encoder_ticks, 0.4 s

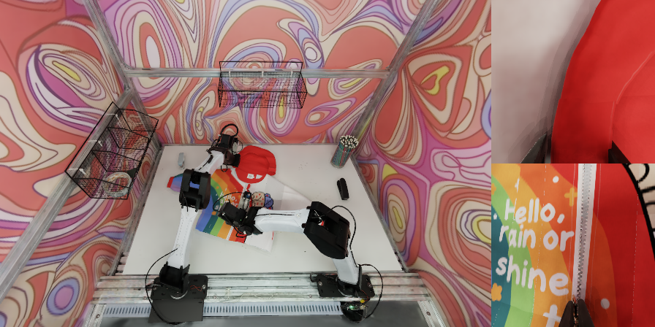R joints 65 120 80 -23 24 75, 266 99 42, 56 18 -81, -18 -92 -33, 3. L joints -16 151 129 -35 8 -1, 602 115 21, 49 -28 -83, -32 -94 13, 42. Camera -126 66 878, 64 -1 -77, -1 -100 0
2792,3412,2954,1787,2326,2905,3,1862,3763,3513,1648,2141,2038,42

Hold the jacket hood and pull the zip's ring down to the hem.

2897,3398,2943,1712,2363,3025,0,1862,3763,3513,1651,2141,2035,35
